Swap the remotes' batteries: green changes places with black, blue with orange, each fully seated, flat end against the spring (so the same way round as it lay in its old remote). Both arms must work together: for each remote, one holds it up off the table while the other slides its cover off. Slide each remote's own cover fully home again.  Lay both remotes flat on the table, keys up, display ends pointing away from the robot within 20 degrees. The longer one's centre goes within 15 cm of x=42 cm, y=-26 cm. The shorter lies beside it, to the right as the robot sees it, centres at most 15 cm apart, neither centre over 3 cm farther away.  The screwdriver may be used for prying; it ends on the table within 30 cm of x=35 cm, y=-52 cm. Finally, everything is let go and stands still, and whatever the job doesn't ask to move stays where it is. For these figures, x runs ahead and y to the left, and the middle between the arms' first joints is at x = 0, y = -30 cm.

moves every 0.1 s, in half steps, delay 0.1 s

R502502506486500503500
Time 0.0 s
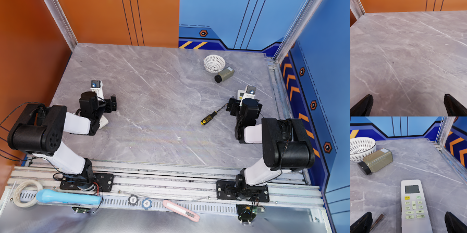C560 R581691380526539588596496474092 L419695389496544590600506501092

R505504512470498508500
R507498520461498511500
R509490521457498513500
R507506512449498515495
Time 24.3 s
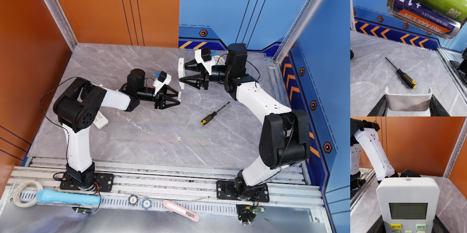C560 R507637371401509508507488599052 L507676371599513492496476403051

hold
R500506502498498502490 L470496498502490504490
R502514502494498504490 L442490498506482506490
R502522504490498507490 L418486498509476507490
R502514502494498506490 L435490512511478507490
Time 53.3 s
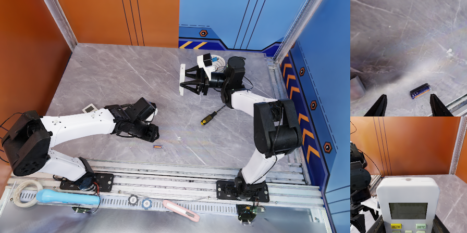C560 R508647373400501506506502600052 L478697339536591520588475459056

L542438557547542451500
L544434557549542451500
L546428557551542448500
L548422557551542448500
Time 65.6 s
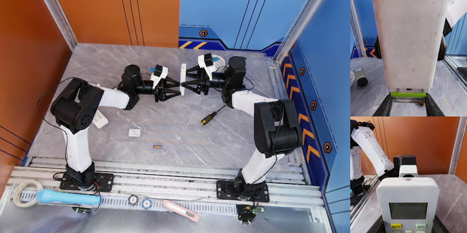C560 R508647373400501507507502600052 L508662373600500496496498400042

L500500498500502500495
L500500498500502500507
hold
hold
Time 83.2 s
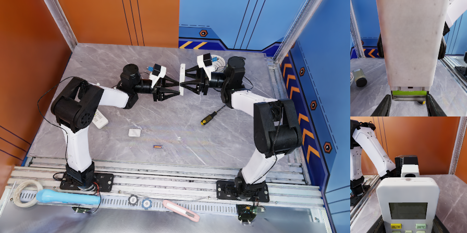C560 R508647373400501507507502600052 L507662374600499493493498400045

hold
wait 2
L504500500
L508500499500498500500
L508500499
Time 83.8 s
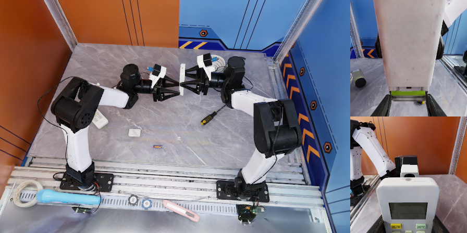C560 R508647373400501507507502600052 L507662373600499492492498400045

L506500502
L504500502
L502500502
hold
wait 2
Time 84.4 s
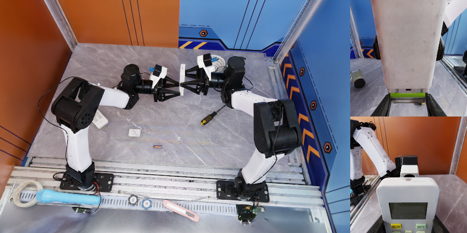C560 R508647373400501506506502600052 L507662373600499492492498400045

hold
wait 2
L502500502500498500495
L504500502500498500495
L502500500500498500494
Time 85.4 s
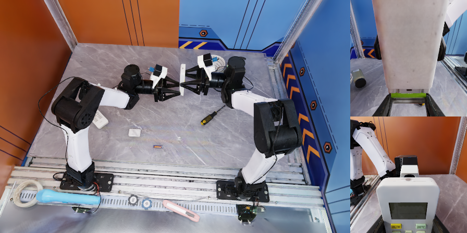C560 R508647373400501506506502600052 L508662373600499493493498400042

L502498496
L499500490
L499500490
L499498490
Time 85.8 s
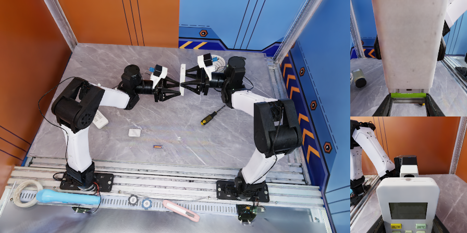C560 R508648373400501506506503600052 L508663373600499495495498400042

R500496500 L499496490500496500500
R500496500 L497496490500490500500
R500496500 L495494490500486500500
R500496500 L495494492500484500500
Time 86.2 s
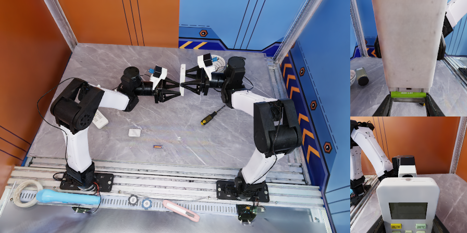C560 R508648373400501506506503600052 L507663373600499499499498400042

R500496500 L495494492502484500500
R500496500 L495492492502484500500
R500496500 L497492492504492500500
R500496500 L499490492
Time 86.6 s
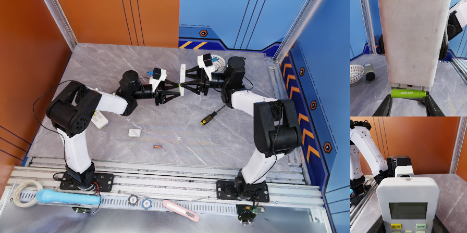C560 R508648373400501506506503600052 L507664373599500511511496401042

L498490494
L496490496
R500496498 L492490499504504500500
L486490503504504500500
L482490503504504500500
L478490501504504500500
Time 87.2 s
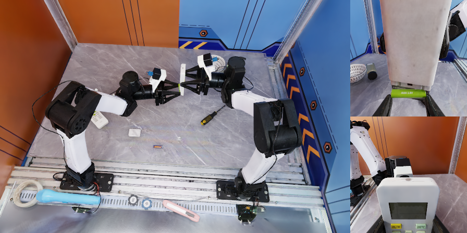C560 R508647373400501507507502600052 L506664373599500512512496401042

L474490500504506500500
L476490500506506498500
L480488499506504498500
R500500496 L484486499506504498500
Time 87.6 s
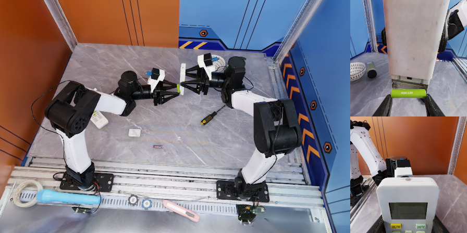C560 R508647374400501508508502600052 L505664373599501510510495401042

R500500496 L486484501506502498500
R500500496 L486482503508502497500
R500500496 L486482503508500497500
R500500496 L488482503508500497500
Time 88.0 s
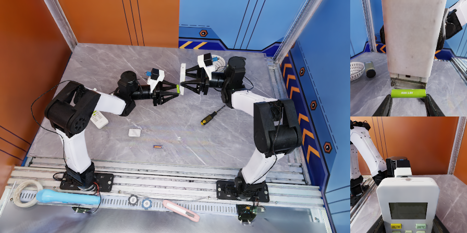C560 R508647374400501508508502600052 L504665373600501509509495401042

L492484501506500498500
L498488498506502498500
L500494498
hold
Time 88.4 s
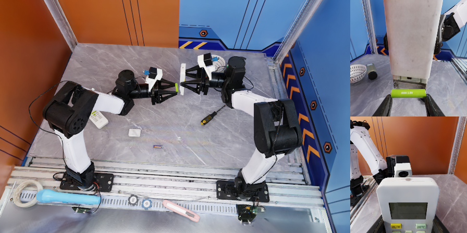C560 R508647374400501508508502600052 L503662373600499509509498400042

hold
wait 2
L481524493489498511500
L463548484479498521500
L463550482477498522500
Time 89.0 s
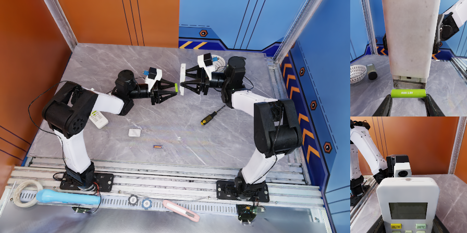C560 R508647373400501507507503600052 L502663373600501509509497400042

L464558476470496528500
L466570470464492533500
L463576462458486537500
L464576464457478539500
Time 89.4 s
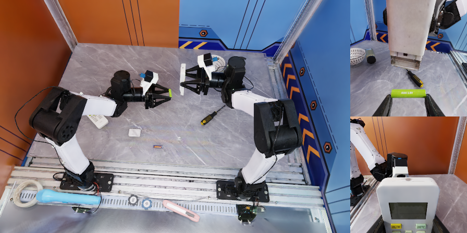C560 R508647373400501507507503600052 L496668369598513511513488402042

L466574468457472541500
L470574468457470541500
L472572466457468543500
L473574460457466543500
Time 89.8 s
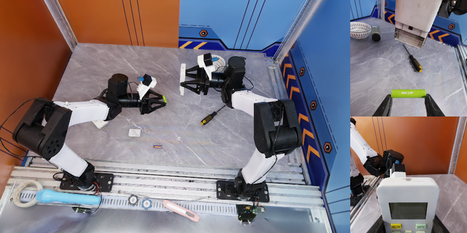C560 R508647373400501507507503600052 L490674365593531521528477407042

L471572460455464543500
L469572460455464543500
L469572462455462543500
L471570462455462543500
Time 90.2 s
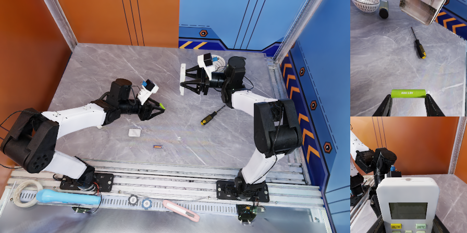C560 R508647373400501507507503600052 L488679360582550527546470416042

L473562464457460541500
L474550468459460541500
L480538471463460539500
L482530473465458538500
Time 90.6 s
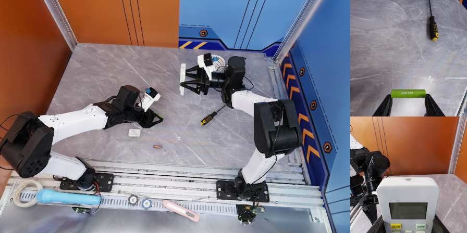C560 R508647373400501507507503600052 L485688353565571527566467432042

L482532471465458540500
L482538467463458543500
L480546467461458545500
L479550463459458545500
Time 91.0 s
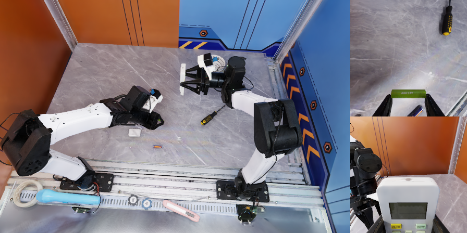C560 R508647373400501507507503600052 L486689350551582527578469446042

L479548461459458547500
L479544459461458547500
L479542459463458547500
L477542455463458549500
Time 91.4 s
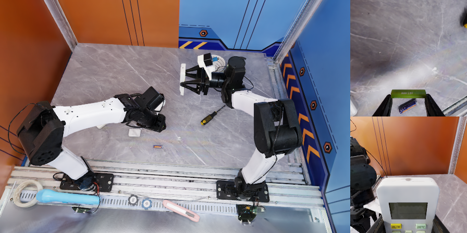C560 R508647373400501507507503600052 L487693345533592519590475464042

L475544454461458551500
L473544452461458551500
L469548456469466544500
L465548462476474538500
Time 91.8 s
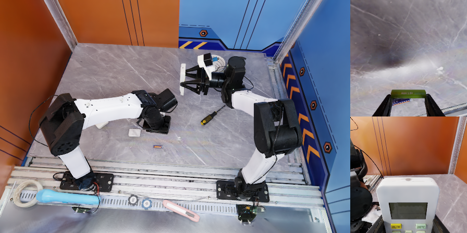C560 R508647373400501507507503600052 L489698341514599507598487484042

L466544468482480531500
L470538474486484527500
L476534478488488525500
L479526479489492521500
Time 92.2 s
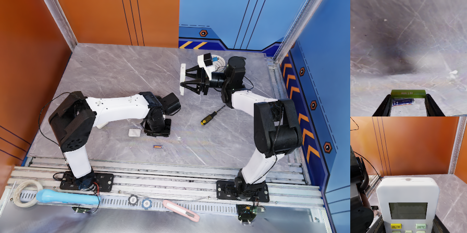C560 R508647373400501507507503600052 L487702339508600502599492492042

L479526481491494521500
L479528481493496519500
L479532481493496519500
L479532481493496519500
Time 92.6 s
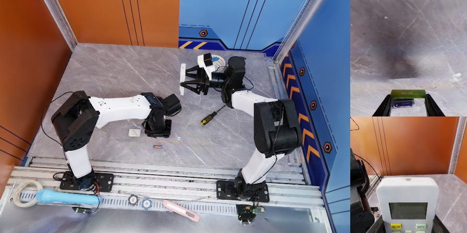C560 R508647373400501507507503600052 L488703339507600502599493493042

L477530480493496519500
L473530480491496521500
L470528478491496521500
L470528478491496521500
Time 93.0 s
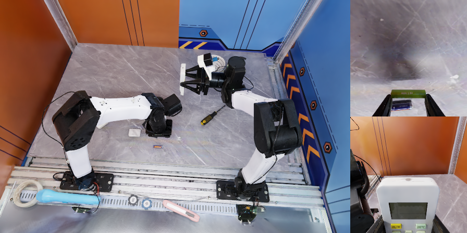C560 R508647373400501507507503600052 L488704340508600502599492493042

L470526478491496521500
L471524480491498519500
L475514484495498514500
L483506491497500508500
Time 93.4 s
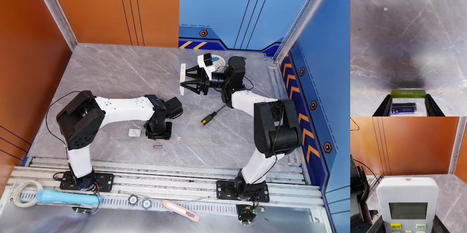C560 R508647373400501507507503600052 L486707338502600500600498494042

L490502495
L496500498
hold
hold
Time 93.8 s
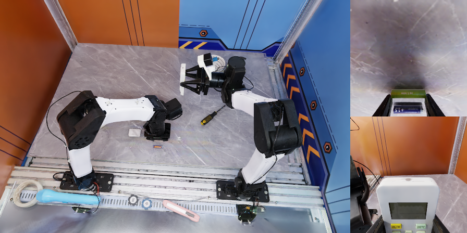C560 R508647373400501507507503600052 L485707337499600498600501495042

hold
hold
L502500502500500500514
L502500500500500500514
L502500500500500500509
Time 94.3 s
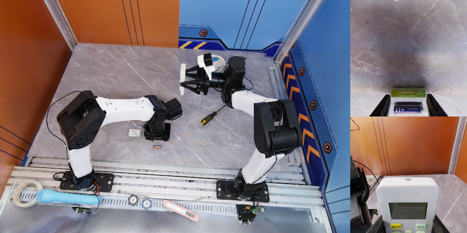C560 R508647373400501507507502600052 L485707337499600498600501495051

hold
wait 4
L490472507500496500500
L479444511500492500500
L473428516502490498500
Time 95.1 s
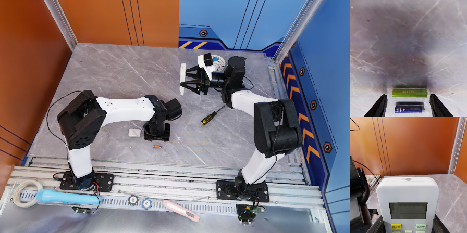C560 R508647373400501507507502600052 L484707336497600497600502495055

R498510502494506494490 L454432527504484496505
R496518504487512489490 L434444537506478494505
R494528504481516483490 L418462540504472496500
R496528506481514487490 L436480524502480498500
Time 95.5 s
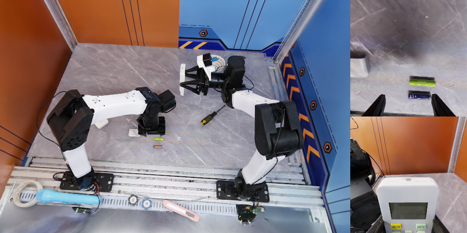C560 R507647373401504510510504599052 L475699341499600498600501506060

R497538510477516484490 L435486520502482500500
R499546512475520482490 L434484525502482498500
R497546510473522480490 L420482529504478496500
R498534506479516485490 L440480526504484496500
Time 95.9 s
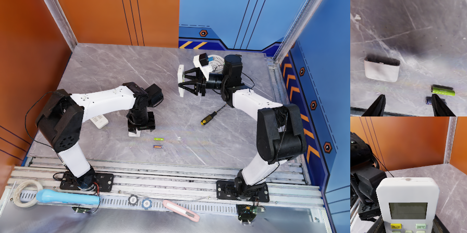C560 R507651374402513517519512598052 L464698345498600497598503519060

R499534508479518483490 L441482524504486496507
R501538510477518482490 L438484526504484498507
R499540508475520480490 L420484529504478498500
R500530504481516485490 L437484522504484498500
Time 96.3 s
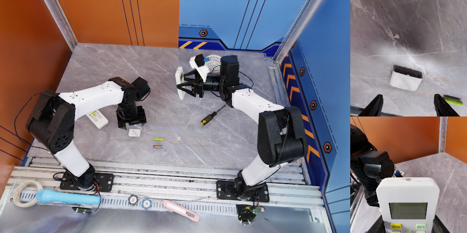C560 R506654375405521523526518595052 L456697349498600497596502528066

R500532504481518485490 L439484520504486498500
R500534506479518483490 L435484522504486498500
R498538506475520482490 L420484528504480498500
R500528504479516485490 L437486520504484498500
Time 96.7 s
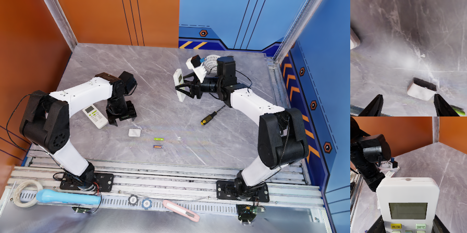C560 R505658376409530528535522591052 L446696354499600497592502539066

R502530504479518485490 L441486518504486498506
R502530506479520483490 L437484520504484498506
R500532506477522482490 L422482527504480498500
R500522504481516487490 L439484522504484498500
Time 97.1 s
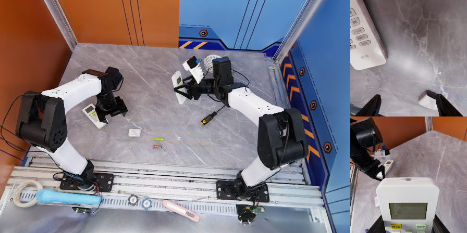C560 R505663376415541532545527585052 L433696358499600496586503551072

R502526504479518485490 L444482528506486498500
R504532506477520486490 L440480534506486498500
R500534506475522482490 L425480543506480498500
R500530504479518487490 L442486532504484500500
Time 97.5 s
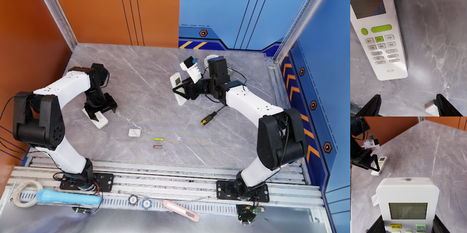C560 R504665377420549535553530580052 L424695361500600497581502559072

R502536506479518485490 L444488530502486500507
R504544506475520484490 L440488530502484500507
R501548508473522480490 L422484539504480500500
R501544508477518486490 L438488530504484500500
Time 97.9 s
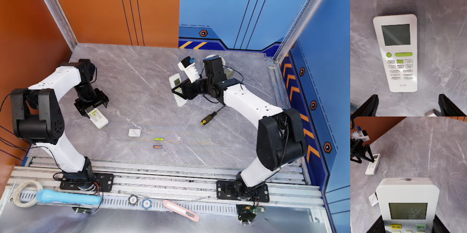C560 R504666377426556538561531573052 L414694366500600497574502567078

R503556508471522482490 L469490516504494500500
R505566508466528476490 L492492507
R501570510462532473490 L498490506
R500572506460534469490 L498490506
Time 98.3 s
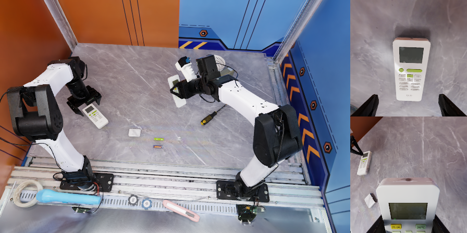C560 R503670378435566538570532564052 L408694368500600497570502572078

R506576506458536467490 L498492506
R510578503456538467490 L499492508
R512580501456538465490 L499492508
R514582497456538465490 L500492506
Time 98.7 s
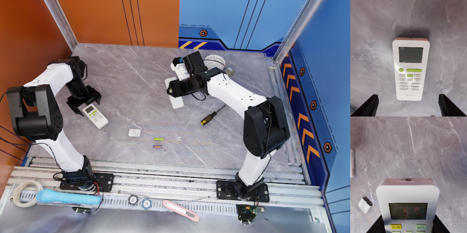C560 R500677380452581534584531545052 L408693368500600498570502571078

R514582495456538465490 L500496502
R515582491455538463490
R517580489455540463490
R519580487453540463490
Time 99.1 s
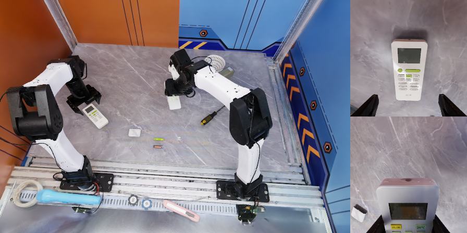C560 R498683382467590528592525529052 L408693369500600498571502571078

R521580483453538461490
R523582480453538461490
R524590476451538459490
R528592470451536459490
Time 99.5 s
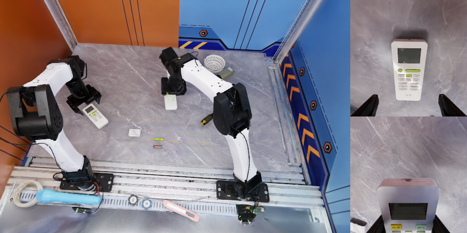C560 R496690385483597515598516508052 L408693369500600498571502571078

R530580466460528465490
R535574462468520470490
R535564460474512478490
R528558470481508481490
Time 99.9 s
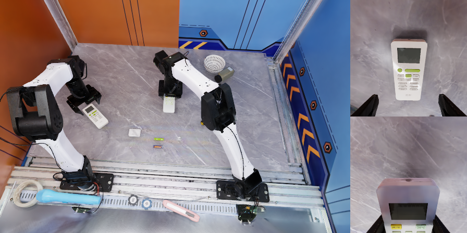C560 R496697384493600506600508497052 L408693369500600498571501571078

R524562476483506483490
R524568476483506483490
R524566476483506485490
R522564476485504485490
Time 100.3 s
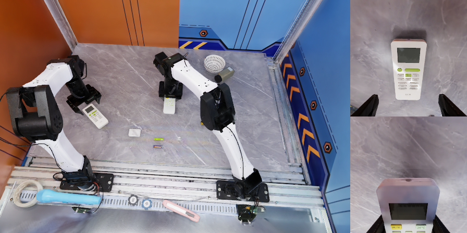C560 R496699384494600505600506495052 L408692369500600498571501571078

R522566476485504485490
R522566476485502487490
R522566476485502487490
R524560474485502485490
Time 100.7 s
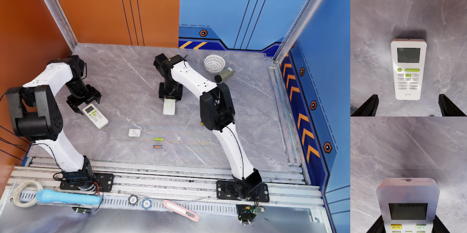C560 R497701384494600505600506494052 L408692369500600498571501571078

R522552476485502487490
R522550476485502487490
R522550474485502487490
R522550474485502487490
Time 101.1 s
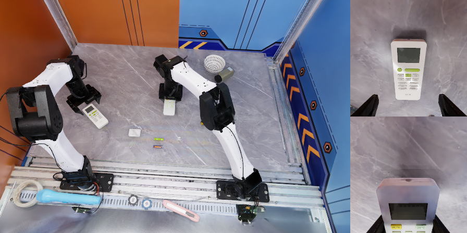C560 R497703384495600504600506494052 L408692369500600498571501571078

R522544476487502487490
R515530483491502491490
R509510491496502494490
R508502493
